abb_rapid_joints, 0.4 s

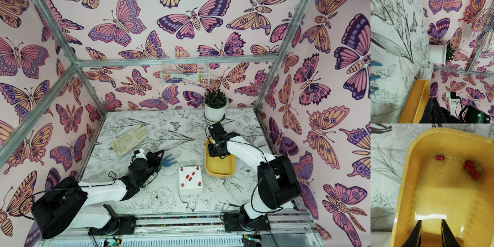R joints 21 89 60 -42 7 15, 317 -200 98, 33 2 -94, 9 -100 1, 25. L joints -43 77 18 46 -15 -93, 297 84 153, 86 -46 -22, 20 -11 97, 0. Camera -134 -38 874, 65 0 -76, -2 -100 -2
T_ROB_R: MoveAbsJ [21.4,88.8,59.6,-42.4,6.7,14.9], vmax, fine, tool0;
T_ROB_R: g_MoveTo 25.4;
T_ROB_L: MoveAbsJ [-43.0,76.8,17.8,45.9,-14.5,-92.8], vmax, fine, tool0;
T_ROB_L: g_MoveTo 0.0;

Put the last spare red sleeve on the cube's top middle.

T_ROB_R: MoveAbsJ [19.8,92.0,63.1,-40.7,8.4,18.8], vmax, fine, tool0;
T_ROB_R: g_MoveTo 25.2;
